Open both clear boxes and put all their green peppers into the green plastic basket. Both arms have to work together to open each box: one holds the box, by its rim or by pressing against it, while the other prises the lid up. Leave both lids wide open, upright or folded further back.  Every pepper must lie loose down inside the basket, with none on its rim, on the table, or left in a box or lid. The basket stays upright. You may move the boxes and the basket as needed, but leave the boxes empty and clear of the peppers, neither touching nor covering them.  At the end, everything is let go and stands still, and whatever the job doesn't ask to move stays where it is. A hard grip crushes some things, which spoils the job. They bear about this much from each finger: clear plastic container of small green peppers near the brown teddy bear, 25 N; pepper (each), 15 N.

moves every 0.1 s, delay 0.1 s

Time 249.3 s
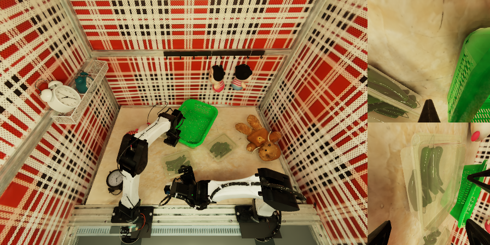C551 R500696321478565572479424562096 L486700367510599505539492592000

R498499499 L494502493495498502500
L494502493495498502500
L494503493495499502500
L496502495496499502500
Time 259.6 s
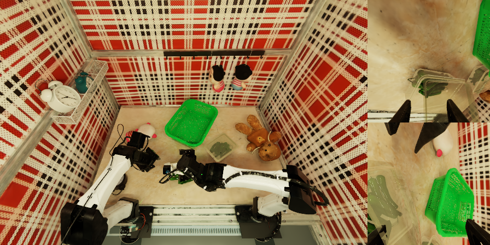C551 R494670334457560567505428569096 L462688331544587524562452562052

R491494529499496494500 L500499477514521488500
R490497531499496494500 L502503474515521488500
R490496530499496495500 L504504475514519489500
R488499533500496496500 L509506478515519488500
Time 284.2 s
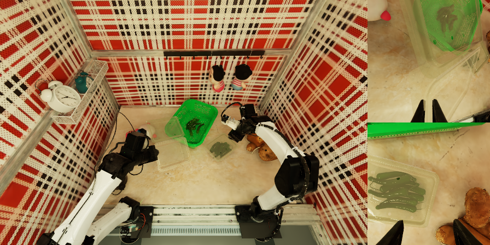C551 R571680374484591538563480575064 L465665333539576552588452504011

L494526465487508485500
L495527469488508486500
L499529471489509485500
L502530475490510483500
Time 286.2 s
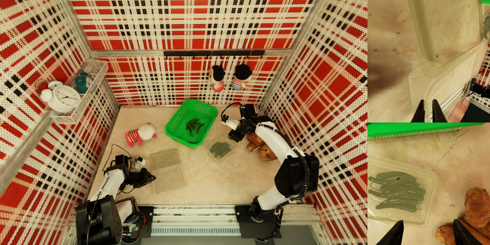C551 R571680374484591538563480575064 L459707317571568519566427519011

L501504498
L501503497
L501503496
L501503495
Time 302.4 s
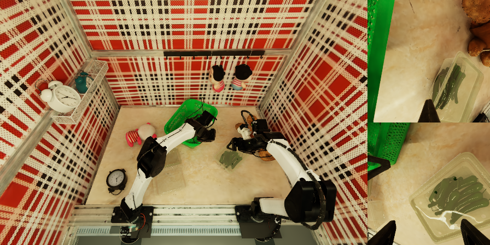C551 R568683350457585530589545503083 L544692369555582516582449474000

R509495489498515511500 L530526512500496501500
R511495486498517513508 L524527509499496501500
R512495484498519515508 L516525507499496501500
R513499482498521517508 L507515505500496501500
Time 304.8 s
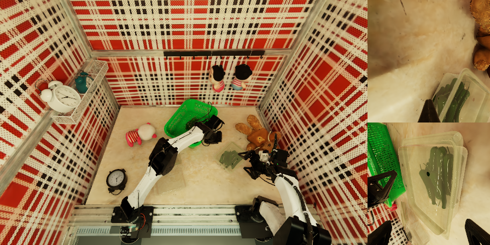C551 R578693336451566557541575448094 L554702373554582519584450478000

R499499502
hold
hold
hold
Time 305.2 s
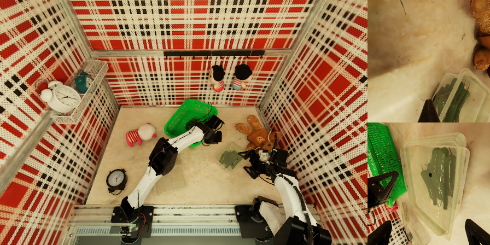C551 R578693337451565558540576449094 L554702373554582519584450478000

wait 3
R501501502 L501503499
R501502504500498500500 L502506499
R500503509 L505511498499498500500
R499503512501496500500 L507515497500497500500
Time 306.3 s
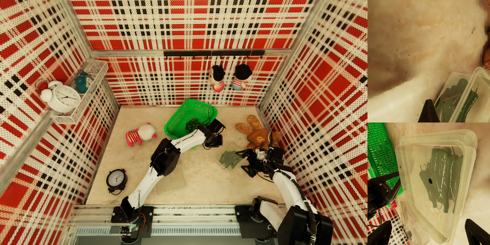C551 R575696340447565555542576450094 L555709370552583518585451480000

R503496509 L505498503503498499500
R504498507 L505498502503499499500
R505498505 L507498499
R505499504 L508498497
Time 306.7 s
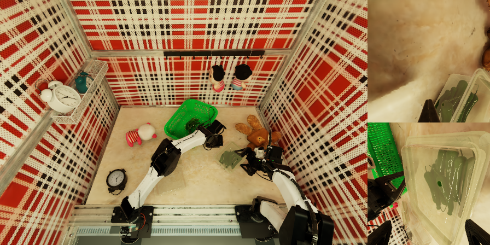C551 R575695341448564556541576451094 L556709370553583519585451480000

R505499504 L509498496
R505499504 L509498496
R504498504 L508498497
R503497504 L507498498
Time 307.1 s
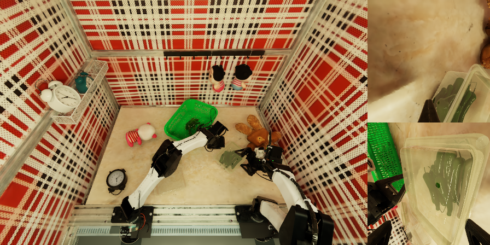C551 R575696341449565556542576450094 L558709367553583519585451480000

R502496504 L505498500
R501495503 L504498502
R500496502 L503498502
R499496501 L503498502
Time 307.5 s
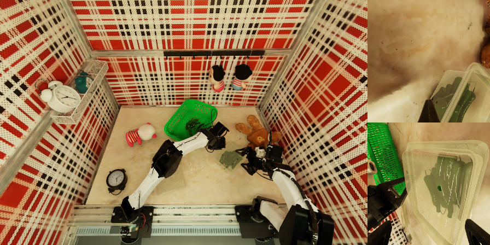C551 R576695342450566557542575450094 L559709367552583519585451480000

R498497499502499498500 L503498502
R497497498505499495500 L503498501
R495497497509499491500 L503498501
R495499495512500487500 L503498500
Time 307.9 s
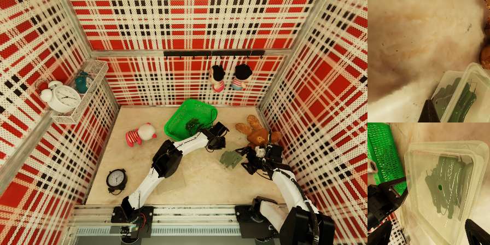C551 R575693343453566559546575453094 L559709368552583521585451480000

R495503494513500486500 L504499497
R497504496512501486500 L505499496
R500503499510502489500 L505500495
R501501501508502492500 L505500494
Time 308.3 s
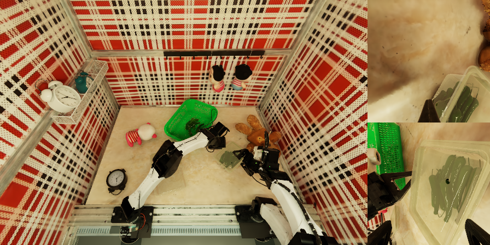C551 R573693340460564566558573463094 L559709368552582522585451481000

R502498503505502495500 L505500493
R500496504504502497500 L506500492
R498493506503501499500 L505500492
R496489507503500500500 L505500492
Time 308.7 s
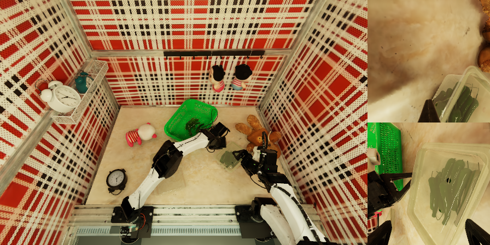C551 R573693340465565567560571463094 L560708368552582523585451481000

R495486509503500500500 L505500491
R494484509504499500500 L506500491
R494484509504499501500 L506500490498502499500
R495486508504500501500 L506500491498502499500
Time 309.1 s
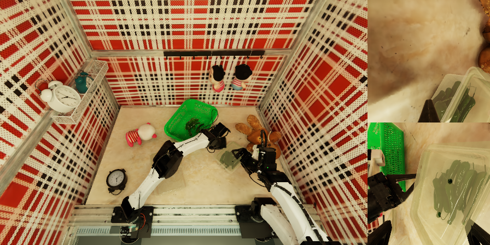C551 R572690342464564568561571465094 L561709367552582523585452480000

R497491506 L502500496
R498493505
R500493504
R500493504
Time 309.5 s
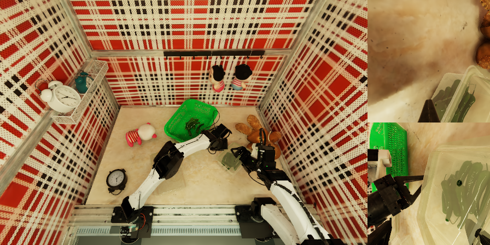C551 R571689343464564568560572465094 L562709365553582522585451480000

R500494504
R499496503
R499496502
R500496502
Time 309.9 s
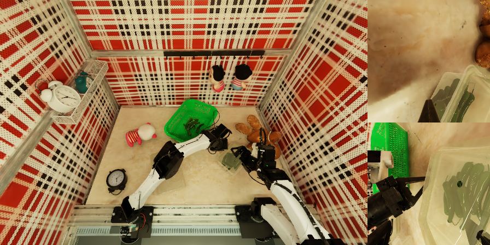C551 R570688343464564568560572465094 L562708365553582521584450480000

R500496502
R500497502
R500497502
R500498501
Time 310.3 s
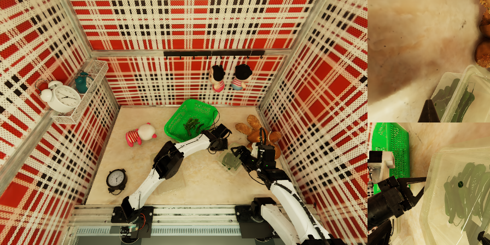C551 R570688344464563569560572466094 L562708365553582521584450480000

hold
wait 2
R500499500
R500498501500499500500 L500500499
R500497503499498500500
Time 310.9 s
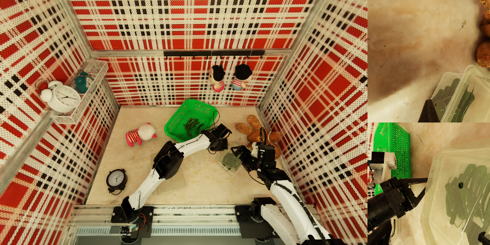C551 R570687344464562569560572466094 L562708365553582521584450480000

R501496504499497500500 L501500498
R501497504498496499500 L496497500
R500499503498495499500 L492494501499499500500
R498499501498495499500 L482485498498494497512
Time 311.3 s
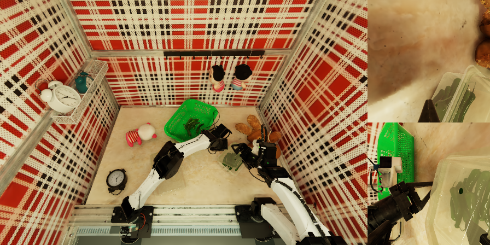C551 R571684347463561570561573468094 L561709365553582521585451480000

R497498500498496500500 L473473495498489494512
R496497500497497500500 L470458491498483490519
R495497500497497500500 L477438493502479484512
R496500498496498500500 L491437499505482483506
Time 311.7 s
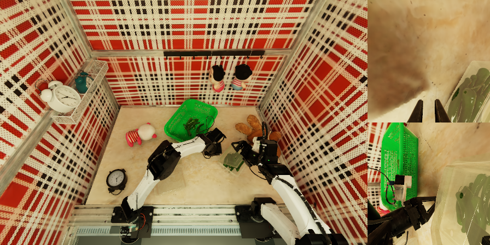C551 R571680349463560570561573470094 L550711357549585518587451495023

R495502498496498500500 L492442496505481483512
R495502498495498500500 L490451490504479484512
R496502499495499500500 L488463488502482488507
R493497503495500500500 L492460483502481487514
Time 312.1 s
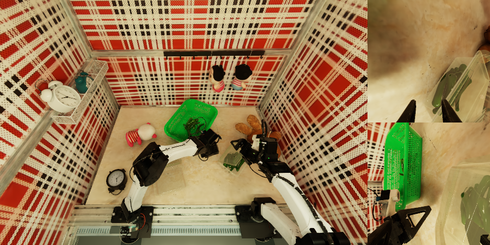C551 R569678350461560570562573472094 L543702352552581527582443511035

R489491507495500500500 L494457482503479485514
R490493507495500500500 L493462485503481487507
R487492512496501500500 L497466482503480486500
R484492516495502499500 L501470481503478485500
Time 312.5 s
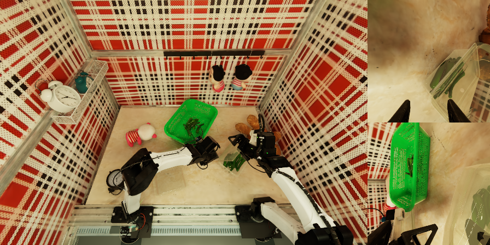C551 R564672353459559569562574473094 L542696343554577534574437524048

R483494516495502499500 L499476482502480487500
R482495521496503499500 L506482482502479487500
R481499524496504499500 L511485487502477485500
R482501523496503499500 L510488492502479487500
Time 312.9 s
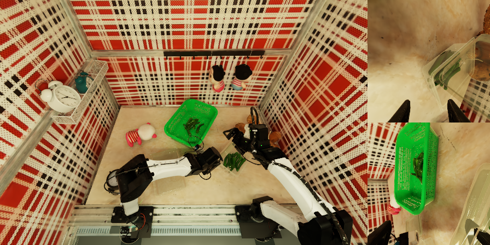C551 R556668359459561567563573472094 L543697334553574541565433537048

R481504527497503500500 L509490499502481488500
R479506529498503500500 L509492506503483489500
R480508527499503500500 L507495509503486491500
R479513528 L503498509503490495500
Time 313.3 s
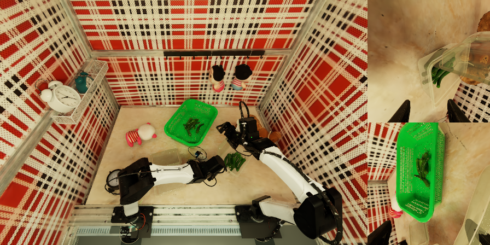C551 R548668368459563566563572471094 L546697331553570548553429546048

R479517528500503499500 L501496507503493496500
R482517526 L501493506503496497500
R487517526 L501492505503497497500
R493514525 L500493504503497498500
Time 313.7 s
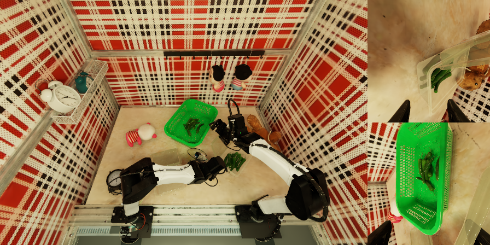C551 R542673375460563566563571470094 L546697332552569549550428548048

R509501522 L500493504503498498500
R524490516 L500494503503498499500
R530485510 L500495502
R535484505 L500496501
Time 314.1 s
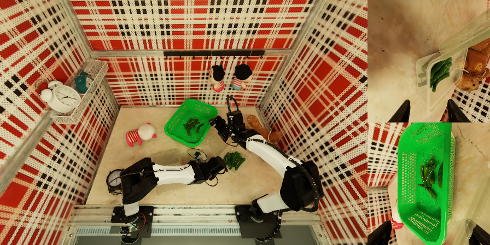C551 R546670382463562569561573469094 L546697333552568552549427547048

R534484499498497499500 L500496501
R534485496497496499500 L500497501
R525489495497496499500 L500497500
R518492493497495499500 L500497500
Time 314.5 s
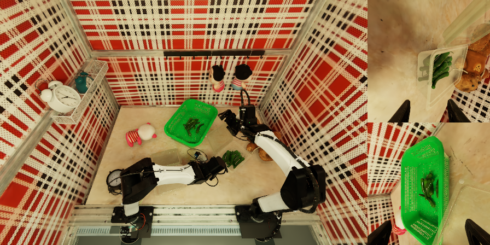C551 R558663385464561571560573468094 L546696333552568553548426547048

R515496492496495499500 L500497500
R515497492496495499500 L500497500
R516496494497497499500 L500497500
R513498494497497499500 L500497500
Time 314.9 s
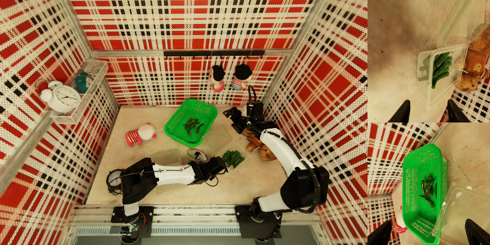C551 R563660385463561570561573469094 L546696333552568553548426547048

R509500494497496499500 L500497500
R508501494497496499500 L500498500
R506502495497497499500 L500498500
R507503495497497499500 L500498500
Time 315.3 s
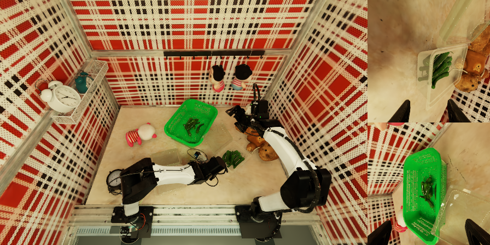C551 R565658385462561570561573469094 L546696333552567553548426547048

R507503496497497500500
R508504496497498500500
R505505496497498500500
R502507496496498499500
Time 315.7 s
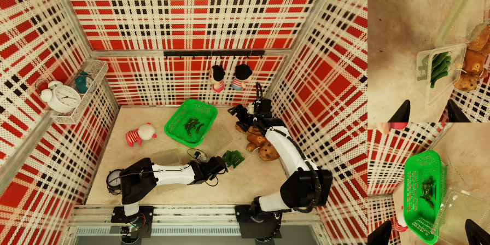C551 R567656385462561570561573469094 L546696333552567553548426547048

R501507495496497499500
R501508496497498499500
R501509496497498500500
R501510496496498500500
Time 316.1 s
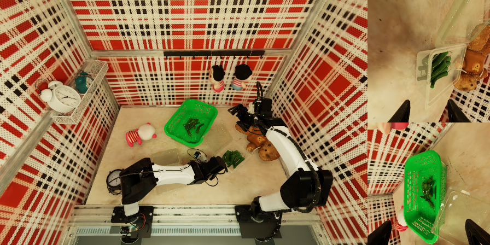C551 R567656385462561570562573470094 L546696333552567553548426547048

R501510496496498500500
R501509497497499500500
R500508499
R500506500
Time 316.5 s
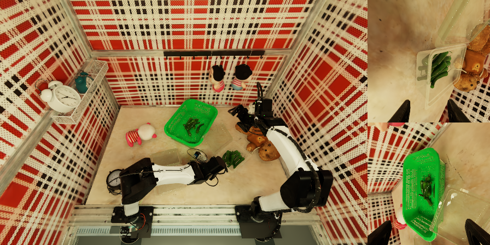C551 R567656384461562568562572470094 L546696333552567553548426547048

R500506500
R500506500
R501505500
R501504500
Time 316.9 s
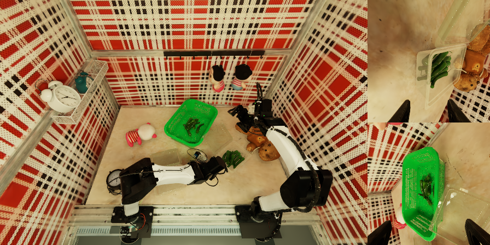C551 R567658384461563567562572469094 L546696333552567553548426547048

hold
hold
hold
hold
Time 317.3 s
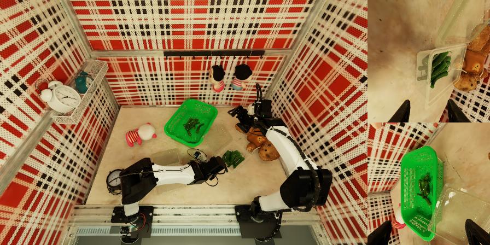C551 R568658384461563567562572468094 L546696333552567553548426547048

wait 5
L502503503499502499500
L504506506499503499500
L509513512500507499500
L512518520500509499500
L511519517500507500500
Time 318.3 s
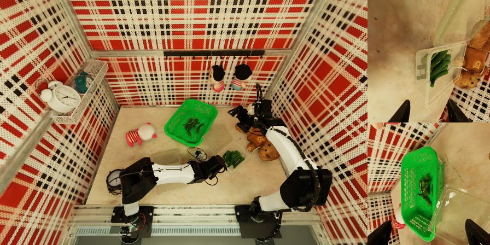C551 R568658384461563567562572469094 L547697335555567550550426545048

L514520514500507500500
L518515511500506498500
L518511511500505497500
L515511512500503498500
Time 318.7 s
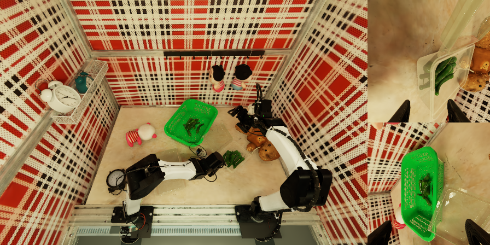C551 R568658384461563567562572469094 L550702338557568546554427542048

L513511511
L514511510
L512512509
L509510508
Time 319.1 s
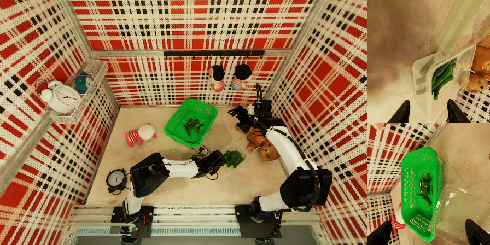C551 R568658384461563567562572469094 L552704340557568545554427542048

L508510508
L509510509
L510510509
L508510508
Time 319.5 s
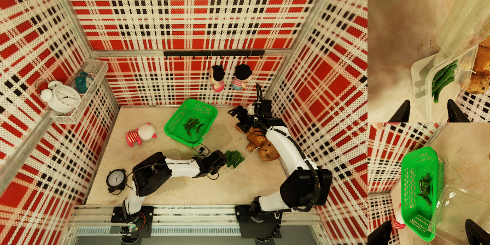C551 R568658384461563567562572469094 L554705341557568545554427541048

L506508507
L505507506
L505506506
L505507506
L505507506
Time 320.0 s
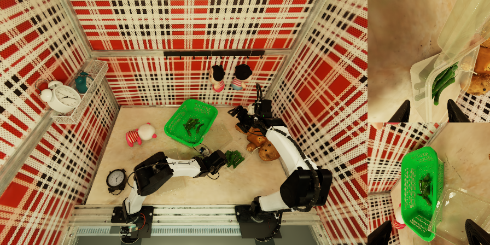C551 R568658384461563567562572469094 L554706342558568545554427541048

L503506505
L502503503
L502499501
L502499500
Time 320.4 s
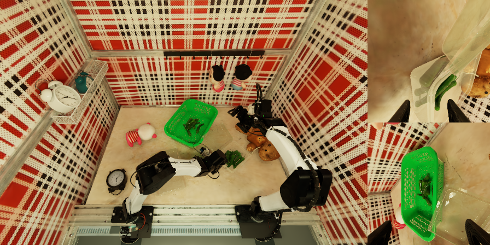C551 R568658384461563567562572469094 L555708343558568545553426542048

hold
hold
L499502499
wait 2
L499501499500500500495
L499501499500500500495
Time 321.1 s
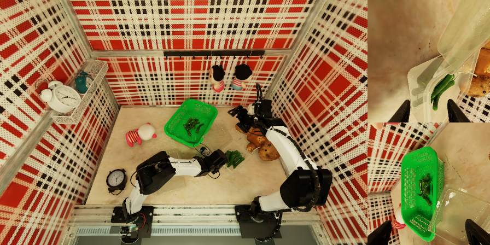C551 R568658384461563567562572469094 L555707343558567546553426542047

L499501499500500500494
L499501499500500500494
L499502499500500500494
L499502499500500501494
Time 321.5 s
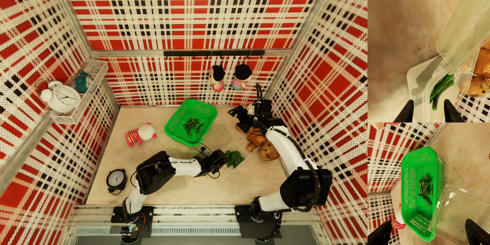C551 R568658384461563567562572469094 L556707343559567546553426541038

L498502499500500501494
L498502499500500501494
L498502499500500501494
L498502499500500501494
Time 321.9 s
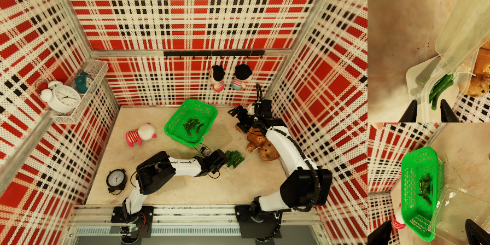C551 R568658384461563567562572469094 L555707343559567546553426541029

L498502499500500501494
L499501499500500501494
L499500500500500500494
L499500500500500500494
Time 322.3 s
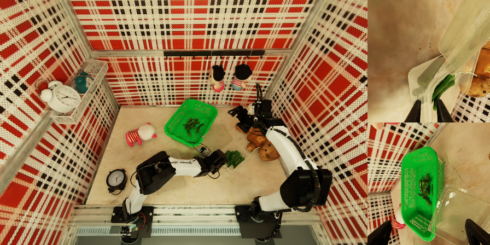C551 R568658384461563567562572469094 L555708343558567546553426541020

L499500500500500500494
L500499500500500500494
L500499500500500500494
hold
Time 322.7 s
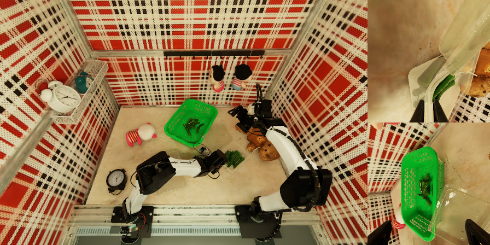C551 R568658384461563567562572469094 L555708343559567546553426541013

hold
hold
hold
hold
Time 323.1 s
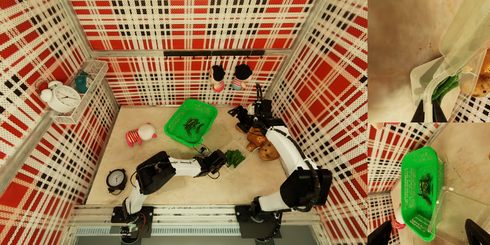C551 R568658384461563567562572469094 L555708343558567546553426541012

L499494500
L499489501
L492474505502497503500
L486458509503495504500
L475443519506492506500
L470430528509491505500
L464425537511489504500
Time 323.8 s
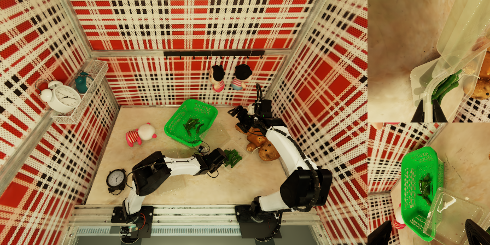C551 R568658384461563567562572469094 L549700344550572548558431543012

L458429540511488505500
L454436539510488507500
L453441536509489509500
L452443535508490510500
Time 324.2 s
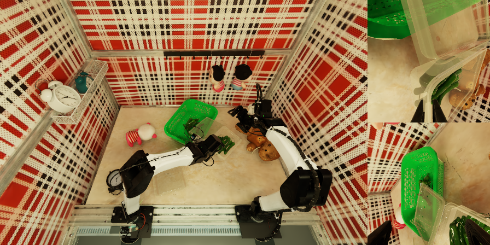C551 R568658384461563567562572469094 L536684356540571558559432544012

L450442535508490510500
L452449532507491509500
L453456529507491508500
L458463524506493507500
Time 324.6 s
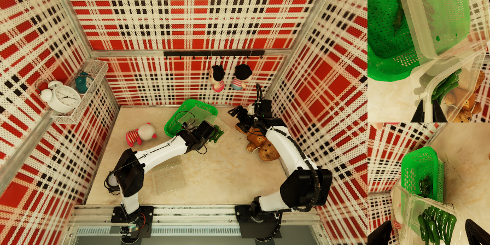C551 R568658384461563567562572469094 L523673366526573563561437547012

L459472524506493506500
L459476526506494505500
L459478527507494504500
L459479528507495502500
